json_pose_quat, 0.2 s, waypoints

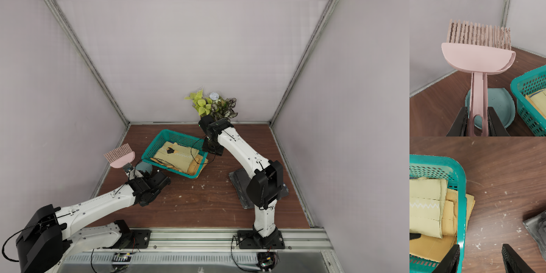R 367 -95 176, 24 4 -97, -26 -96 -10, 49. L 252 297 161, 67 69 -27, 72 -70 -1, 21. Camera -54 -64 798, 65 1 -76, 0 -100 -1
{"right": {"position": [0.367, -0.095, 0.176], "rotation": [0.035, -0.983, 0.137, -0.119], "gripper": 0.049}, "left": {"position": [0.252, 0.297, 0.161], "rotation": [0.240, -0.735, -0.305, -0.556], "gripper": 0.021}}

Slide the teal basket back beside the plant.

{"right": {"position": [0.363, -0.060, 0.148], "rotation": [0.027, -0.984, 0.174, -0.037], "gripper": 0.050}, "left": {"gripper": 0.000}}
